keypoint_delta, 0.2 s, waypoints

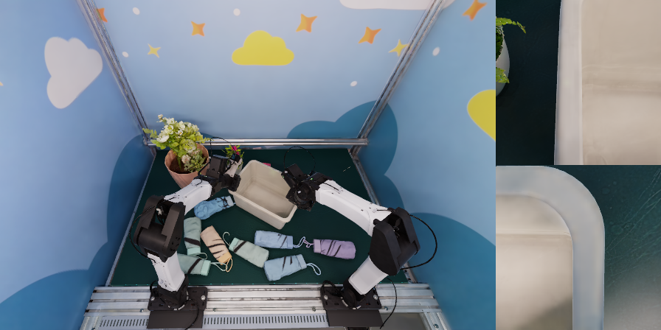R 218 763 460, 13 91 39, 84 11 -54, 14. L -41 765 572, 47 67 58, 83 -12 -54, 14. Camera 898, 1 76 65, 100 -1 0

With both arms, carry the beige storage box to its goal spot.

R502492497515503490493499505 L499493498485505505508501490
